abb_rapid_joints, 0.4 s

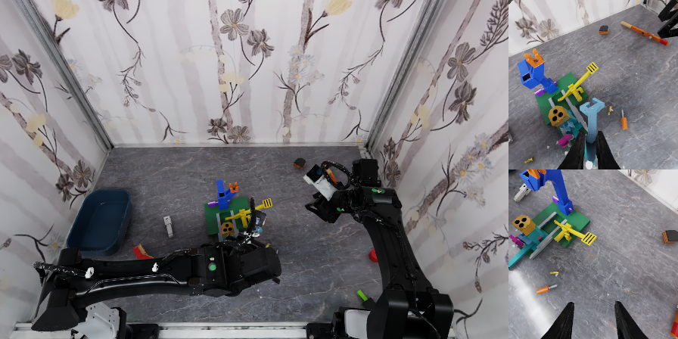R joints -5 74 64 -50 -36 -46, 314 -235 217, 45 54 -71, 77 -64 1, 36. L joints -79 94 78 -43 -46 -40, 198 -54 227, 79 -22 -58, -37 -92 -16, 9. Camera -128 -65 903, 64 0 -77, 0 -100 0
T_ROB_R: MoveAbsJ [-5.0,73.7,63.8,-49.7,-35.5,-46.0], vmax, fine, tool0;
T_ROB_R: g_MoveTo 36.4;
T_ROB_L: MoveAbsJ [-78.7,93.9,78.2,-43.3,-46.4,-40.1], vmax, fine, tool0;
T_ROB_L: g_MoveTo 8.8;

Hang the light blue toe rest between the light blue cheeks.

T_ROB_R: MoveAbsJ [-5.0,73.6,63.6,-49.6,-35.4,-46.0], vmax, fine, tool0;
T_ROB_R: g_MoveTo 37.4;
T_ROB_L: MoveAbsJ [-81.3,96.7,79.4,-56.2,-46.5,-29.6], vmax, fine, tool0;
T_ROB_L: g_MoveTo 0.0;
